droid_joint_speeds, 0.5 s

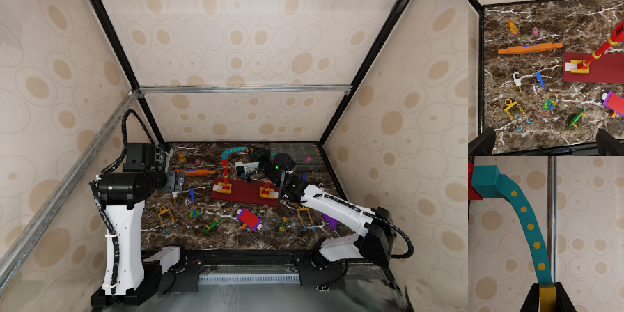R joints 47 80 63 16 14 -91, 354 -7 374, 85 52 -1, 0 2 100, 13. L joints 1 65 106 -93 5 5, 211 288 382, 59 -8 -80, -13 -99 0, 91. Camera -126 71 897, 65 -2 -76, -2 -100 0

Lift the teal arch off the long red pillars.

[0.00, 0.00, 0.05, -0.04, 0.00, 0.00, 1.00, 0.00, 0.00, 0.00, 0.00, 0.00, 0.00, 0.00]
